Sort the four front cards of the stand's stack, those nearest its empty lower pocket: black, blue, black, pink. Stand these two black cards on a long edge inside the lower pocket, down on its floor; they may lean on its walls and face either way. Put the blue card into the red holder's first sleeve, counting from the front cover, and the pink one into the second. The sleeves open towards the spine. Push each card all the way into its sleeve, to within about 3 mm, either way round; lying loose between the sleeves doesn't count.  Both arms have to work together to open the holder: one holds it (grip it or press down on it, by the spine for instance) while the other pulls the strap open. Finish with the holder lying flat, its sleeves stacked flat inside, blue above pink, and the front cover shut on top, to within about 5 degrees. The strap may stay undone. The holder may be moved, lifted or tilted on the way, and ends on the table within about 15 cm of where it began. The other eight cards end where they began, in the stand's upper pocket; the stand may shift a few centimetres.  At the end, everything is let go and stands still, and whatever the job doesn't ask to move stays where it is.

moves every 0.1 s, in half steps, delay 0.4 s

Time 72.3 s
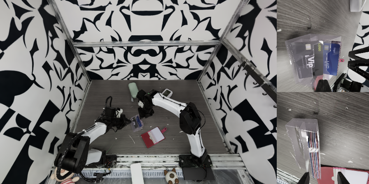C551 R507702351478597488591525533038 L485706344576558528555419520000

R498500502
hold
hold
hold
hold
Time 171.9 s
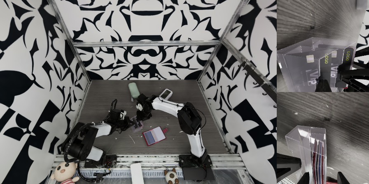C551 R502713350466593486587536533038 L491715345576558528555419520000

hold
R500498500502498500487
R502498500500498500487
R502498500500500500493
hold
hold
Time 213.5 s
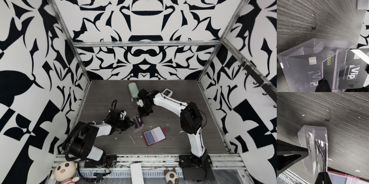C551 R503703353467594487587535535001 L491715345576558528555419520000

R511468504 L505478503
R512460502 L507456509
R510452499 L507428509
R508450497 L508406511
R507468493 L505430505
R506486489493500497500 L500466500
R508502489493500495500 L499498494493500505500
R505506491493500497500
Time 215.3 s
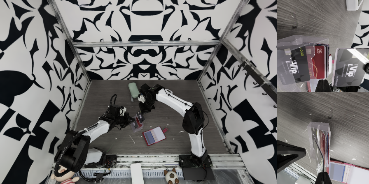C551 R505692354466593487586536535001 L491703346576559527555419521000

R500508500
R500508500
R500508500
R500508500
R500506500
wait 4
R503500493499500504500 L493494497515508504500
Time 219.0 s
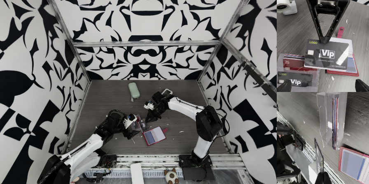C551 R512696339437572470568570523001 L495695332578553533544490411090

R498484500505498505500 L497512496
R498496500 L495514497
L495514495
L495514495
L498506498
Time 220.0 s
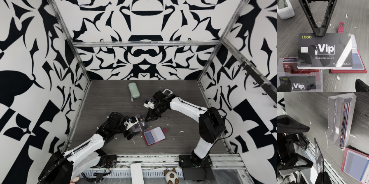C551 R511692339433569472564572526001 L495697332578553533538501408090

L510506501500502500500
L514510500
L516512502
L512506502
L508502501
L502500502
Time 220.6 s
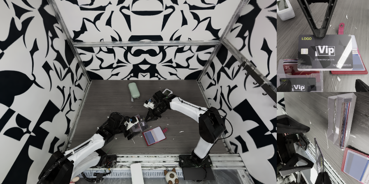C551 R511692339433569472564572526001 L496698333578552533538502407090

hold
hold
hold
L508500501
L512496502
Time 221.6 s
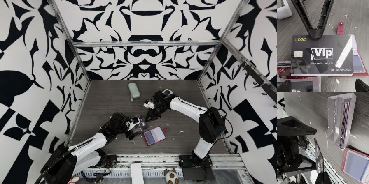C551 R511692339433569472564572526001 L498700332578553532537501407090

L516472516505500493500
L514474512505500495500
L512474510505500495500
L512474510505500495500
L512474510505502495500
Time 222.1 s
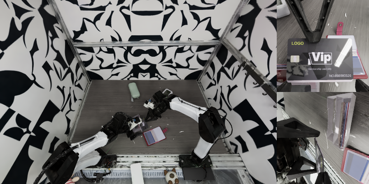C551 R511692340433569472564572526001 L500700333578554531537500407090

L511476508505502495500
L509478507505502495500
L504494499
L499504496
L497506494
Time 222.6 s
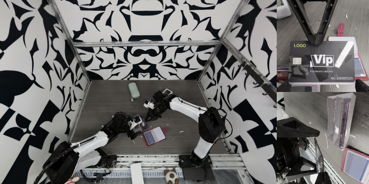C551 R511692340433569472564572526001 L501699334578553532538500407090

L497506496
L497506496
L497506496
L497506496
L497506496
L497506496
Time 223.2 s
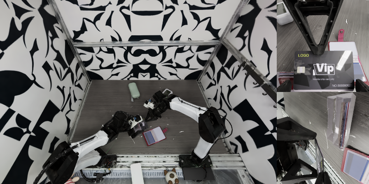C551 R511692340433569472564572526001 L502696335579551533537501407090

L497506496
L497506496
L498506498
L498504498
hold
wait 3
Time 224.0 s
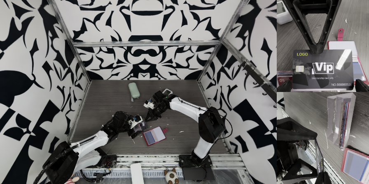C551 R511692340433569472564572526001 L502697334579552532537501407090

L500500500500500500495
L500500500500500500495
L500500500500500500494
L500500500500500500494
L500500500500500500495
L500500500500500500495
L500500500500500500507
hold
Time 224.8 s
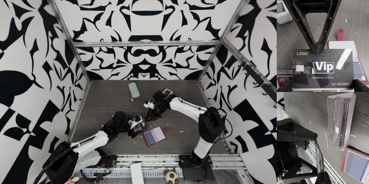C551 R511692339433569472564572526001 L502697334579552532537501407085

hold
hold
R500500500500500500514
R500498500500500500510
R500500500500500500506
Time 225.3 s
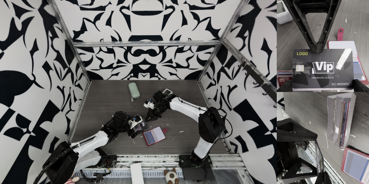C551 R511692339433569472564572526001 L502697334579552532537501407085

hold
hold
hold
hold
R504500497496502511500
R505500495493502521500
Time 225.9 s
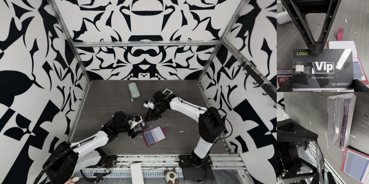C551 R511692340433569472564572526011 L502697334579552532537501407085

R507498491488502530500
R506490489485502537500
R508484489487502538500
R510482486488502540500
R508482489492502529500 L501498504
R507484491494502517500 L499498504
R505484493499500508500 L499498504
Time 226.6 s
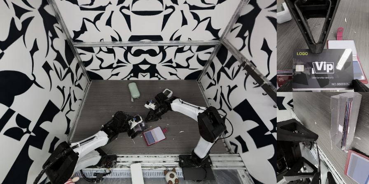C551 R511693339425558469554581521011 L502697334579552532537501407085

R505484493499500506500 L499498504
R505484493499500506500 L499498504
R505484493499500506500 L499498504
R505484493499500506500 L501498504
R501486494
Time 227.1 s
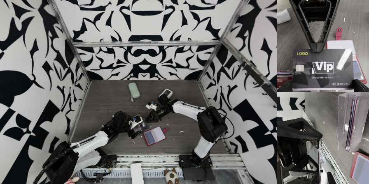C551 R512693339418547468544588517011 L502697333580552531536500407085

R499492496
hold
hold
hold
hold
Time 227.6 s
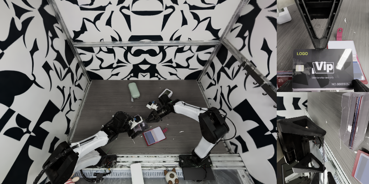C551 R513691338417545468542589517011 L502697334580552532537501407085

hold
R500504498
R498504498
hold
hold
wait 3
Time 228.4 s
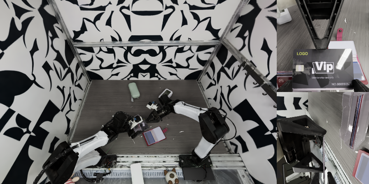C551 R513691338416545468542590516011 L502697334580551532537501407085

hold
hold
hold
R500502500502500500490
R500502500502500500490
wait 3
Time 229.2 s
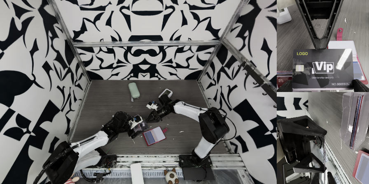C551 R513691338416545468542589516006 L502697334579552532537501407085

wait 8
L500498500500500500509
hold
hold
hold
hold
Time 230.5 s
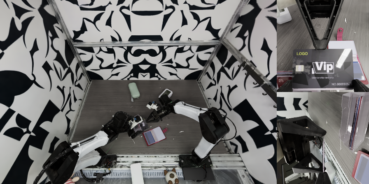C551 R513692338416545469542589517000 L502697334579552532537501407085

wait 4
R502498502
R504496501
R508494503
R511492504
R511494504
R507494503
R507494503
R507494505
R507494505
R505496505
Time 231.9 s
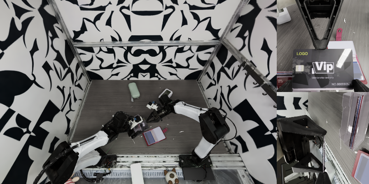C551 R513691338416545468541589517000 L503697334580552531536501407085

R505498503 L498504500
R505500503 L498506498
L498506498
L497508496
R496500503 L499506496
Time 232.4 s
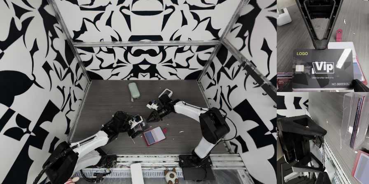C551 R513691338416545468541589518000 L503696334580551532536501407085

R492500501 L499506494
R492500501 L499506494
R494500501 L499504494
R494500503 L499504494
R496500503 L499504494
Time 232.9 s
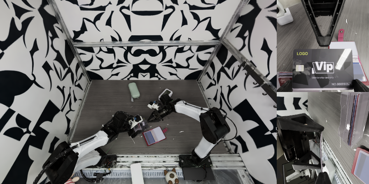C551 R515691338417545468542589516000 L502696335579551533537502407085

L499504496
L501504496
L501502496
hold
hold
hold
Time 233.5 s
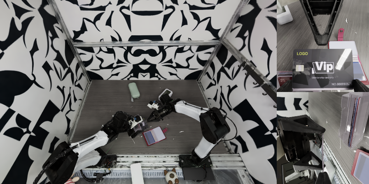C551 R514691339416545469541589517000 L502697334579552533537502407085

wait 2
R498500498504500487514
R498500498508500475506
R499500496511502464505
R505504495512504458500
R513508494511506454505
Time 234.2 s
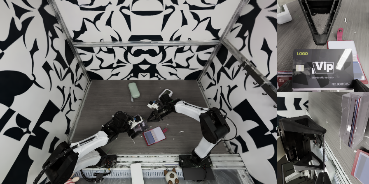C551 R514691339416545469542589517002 L502697334579552532537501407085

R515506494513506454500
R516506496512506458500
R516508496511506464500
R516512496506506473500
R511514494503504481500
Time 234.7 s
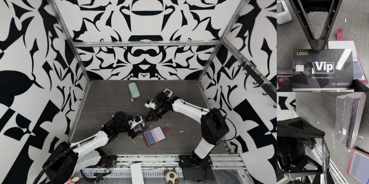C551 R511690339427562472557578525008 L502697334579552532537501407085

R512512496502504488500
R512508498501504490500 L500496502
R514508498501504492500 L501496504
R514506498501502494500 L503496504
R514506498501502494500 L502496502
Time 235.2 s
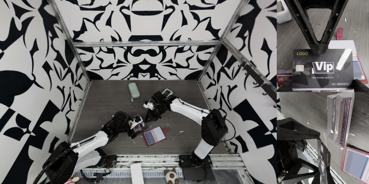C551 R511691338437574476568568528008 L502697334579552532537501407085

R514506498501502494500 L502496502
R512506498501502494500 L503496504
R512508498499502494500 L502496502
R510508497 L502496502
R505504495 L502496502
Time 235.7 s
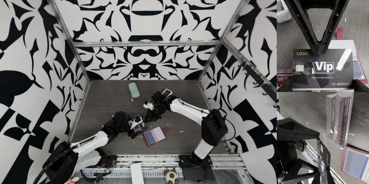C551 R511691338437574477569567528008 L502698334579552532537501407085

R499500496
R496496499
R496496501
R496496501
R496496501
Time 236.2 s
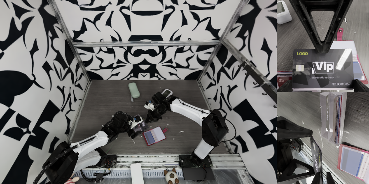C551 R512692337440577477572564527008 L502697334579552532537501407085

R496496499
R496496499
R496496501
R498496500
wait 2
R500496502
R503496504
R500496502502500500495
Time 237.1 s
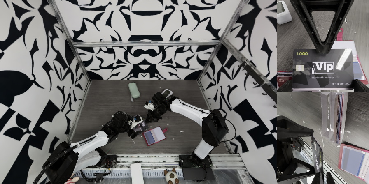C551 R512692337440576477571565527008 L502697334579552532537501407085

R500496502502500500495
R500496502
R500496502
R500496502
R500496502
R500496502
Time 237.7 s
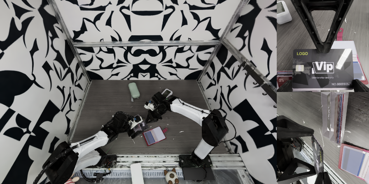C551 R512692337439576477571565527002 L502697334579552532537501407085

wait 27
R502498502
R507496503
R511496504
R513494506
R513494504 L498504498
R512496502 L498506498
R510498502 L497506496
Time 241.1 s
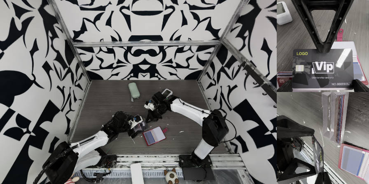C551 R512691337440576477571565528001 L502696334580551532537501407085

R510498502 L497506496
R510498502 L497506496
R510500502 L497508496
R510500502 L497508496
R510500501 L497508494
R510502501 L497508494
R508502501 L497510494
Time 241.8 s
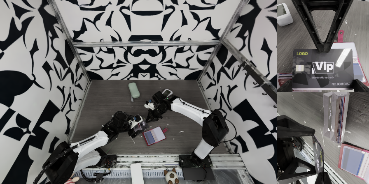C551 R513691338439576477570565528001 L503696334580550533537502407085

R508502503 L497510494
R511500504 L495510497
R515498506 L495510497
R515498506 L495510495
R513500504 L495512495495500505500
R513504504 L495514493495500505500
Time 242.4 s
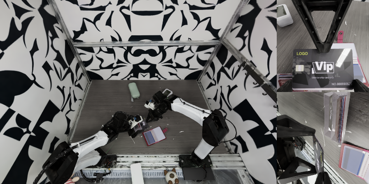C551 R513690338438575476570566528001 L503696335580550533537502407085

R513504504 L493516493495500505500
R511506504 L493516493495500505500
R511506504503502495500 L493516493495500505500
R511506504503502495500 L493518493495500505500
R511506504503502493500 L493518493495500505500
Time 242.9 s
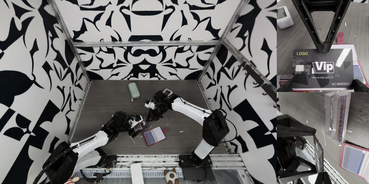C551 R513689338437574476569567528001 L503694335581549533537503407085

R511506504503502493500 L493518493495500507500
R511506504503502495500 L493518493495500507500
R511506504503502495500 L493518493495500507500
R511506504503502493500 L493518493495500507500
R511508504503502493500 L493518493495500507500
R511508504503502493500 L491518493495500507500
R511508504503502493500 L491518493495500507500
R511508504501502494500 L493518493495500507500
R511506504 L493518493495500507500
R511508504503502493500 L493518493493500507500
R511508504503502493500 L491520493493500507500
R511508504503502493500 L491520493493500507500
R511508504503502495500 L491520493495500507500
R508508503 L491520493495500507500
R508508503 L491520493495500507500
R508508503 L491520493493500507500
R510508501 L491520493493500507500
R510508501 L491520493493500507500
R510510501 L491520493493500507500
R508510501 L491522491493500507500
R508510501 L491522493493500507500
R508510501 L491522491493500507500
R508510501 L491522491493500507500
R508510501 L491522491493500507500
R508510501 L491522493493498507500
R508510501 L491522493493500507500
R508510501 L491522493493500507500
R508510501 L491522491493500507500
R508510501 L491522491493498507500
R508510501 L491522491493498507500
R508510501 L491522491493498507514
R508510501 L489522494493498507500
R506510499 L491518493495500505496
R492510487496494499500 L503494504504500497495
R487510484494494501500 L509480509509502493500
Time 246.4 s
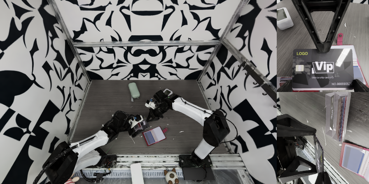C551 R514689338438575477569567528001 L503694335581549533536503407086

R488508486496494501500 L510478511509502491500
R488508490496494503500 L510478511509502491500
R491508495 L507482509507500493500
R496508499 L505486505505500495500
R496506499 L502492502
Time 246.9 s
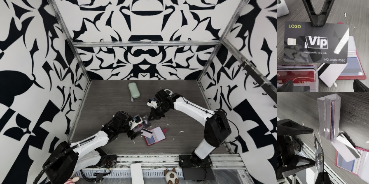C551 R517689340439577480572564527001 L501699333577556530537499407085

R496502499 L502496500
hold
hold
hold
hold
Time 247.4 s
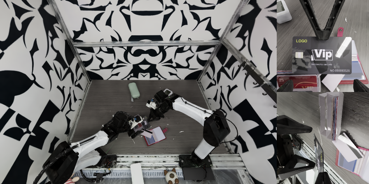C551 R516690338440576477571565528001 L502697334579552532537501407085

hold
hold
L495502493
L492502489
L489504483498500500495
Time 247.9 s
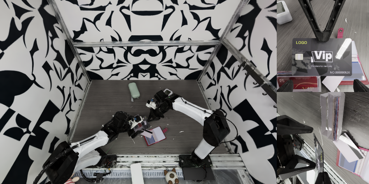C551 R515690339439576477571565528001 L502697334579552532537502407085

L489506483496498501495
L487512482482488499495
L487516480469478498495
R497496508501500494500 L487516480461468496495
R492490515504500487500 L483520482457462496495
R485488520506500483500 L482524485457458494495
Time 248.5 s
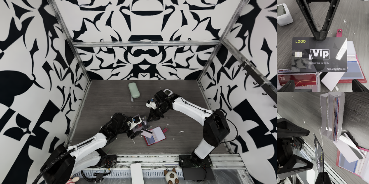C551 R515690339439576477570565528001 L501696332580550533537502407080

R481486523509502480500 L482528488455456495495
R485492518509504476500 L484530490456456492495
R486500516506504475500 L485530494456454492495
R486502516506506473500 L490530498458452490495
R487502518508506473500 L492528501460452490495
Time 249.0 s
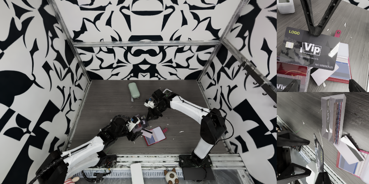C551 R512689340442578477572562530001 L500696328578552536551482416071

R488500518508506473500 L495528505462452487495
R488500518508506475500 L497526508465450485495
R490502518508506475500 L500522512467450483495
R490502516508506473500 L500518514469450480495
R490504516508506473500 L500514516470448478495
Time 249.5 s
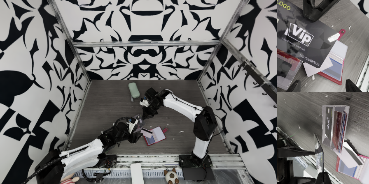C551 R506689343452585480578552534001 L500701324573556539566460436062

R490504516508506473500 L500516516472448476495
R494506515508506473500 L500516514474450476495
R496508517508506473500 L498516516474450476495
R498512514510506472500 L499512518476450473495
R500514514510506472500 L497512519476450471495
